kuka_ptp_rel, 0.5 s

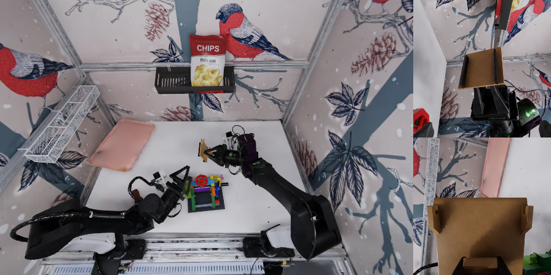R joints 20 77 48 6 -43 60, 318 -63 242, 37 88 -29, 9 -34 -94, 22. L joints -66 75 19 61 -33 -85, 224 19 234, 83 -55 7, -8 1 100, 95. Camera -127 -58 881, 64 0 -77, -1 -100 -1

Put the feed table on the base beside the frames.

R: PTP_REL {A1 5.16, A2 3.48, A3 -1.49, A4 9.98, A5 -2.28, A6 7.88}
R: GRIP(0.0)
L: PTP_REL {A1 1.79, A2 2.37, A3 1.55, A4 0.52, A5 1.74, A6 0.06}
